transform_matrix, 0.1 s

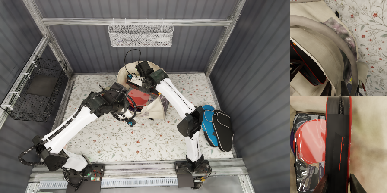R 419 -36 254, 53 16 -84, 81 -37 44, 32. L 257 66 277, 45 -31 -84, -44 74 -51, 12. Camera -161 -16 970, 57 -3 -82, -3 -100 1
right matrix: 0.243 0.815 0.526 0.419 0.914 -0.374 0.157 -0.036 0.325 0.443 -0.836 0.254; gripper: 0.032
left matrix: -0.774 -0.443 0.452 0.257 -0.601 0.739 -0.305 0.066 -0.199 -0.508 -0.838 0.277; gripper: 0.012

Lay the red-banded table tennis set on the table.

right matrix: 0.295 0.849 0.438 0.413 0.891 -0.410 0.195 -0.030 0.345 0.332 -0.878 0.244; gripper: 0.014
left gripper: 0.000
